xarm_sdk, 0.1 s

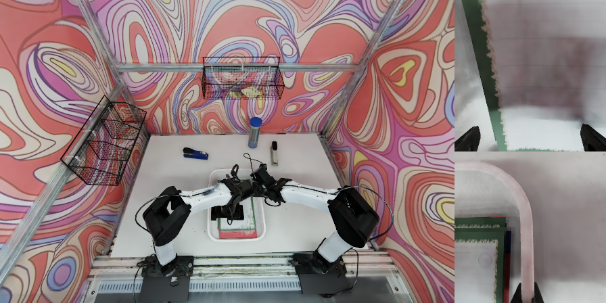R 315 -91 60, 52 10 -85, 2 -99 -11, 8. L 180 67 45, -2 7 -100, 2 -100 -7, 91. Camera -123 64 882, 64 0 -77, -1 -100 0
right.set_servo_cartesian([315.3, -91.1, 59.9, -172.9, -31.2, -2.3])
right.set_gripper_position(77)
left.set_servo_cartesian([179.9, 67.5, 44.9, -175.9, 0.8, 1.1])
left.set_gripper_position(845)

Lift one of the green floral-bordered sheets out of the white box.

right.set_servo_cartesian([310.8, -95.3, 55.1, -174.2, -30.1, -1.6])
right.set_gripper_position(0)
left.set_servo_cartesian([180.1, 71.9, 32.8, -175.0, 0.3, 0.9])
left.set_gripper_position(849)
